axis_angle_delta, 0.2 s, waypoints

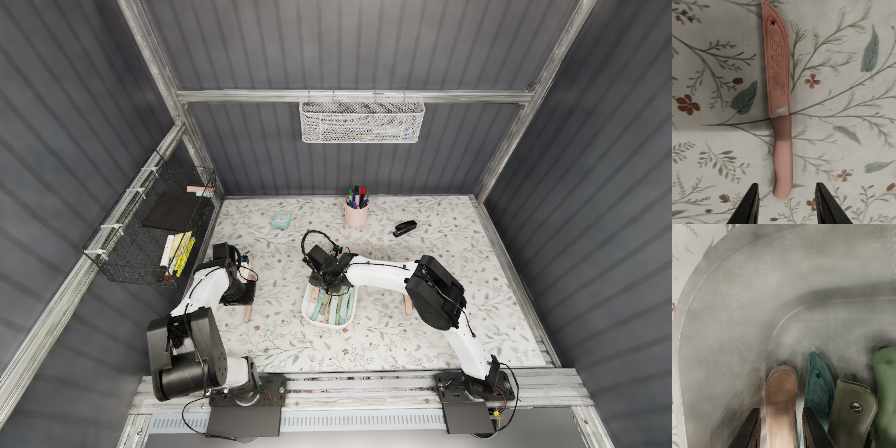R 320 115 36, 38 27 -89, -24 -90 -37, 25. L 243 352 64, 16 -2 -99, 0 -100 2, 35. Camera -129 68 880, 64 -1 -77, -2 -100 0

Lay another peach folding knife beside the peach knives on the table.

right position: 1.0 0.3 -1.5; rotation: -0.82 0.22 -0.53 0.5; gripper: 2.5
left position: 0.0 0.0 0.0; gripper: 3.6
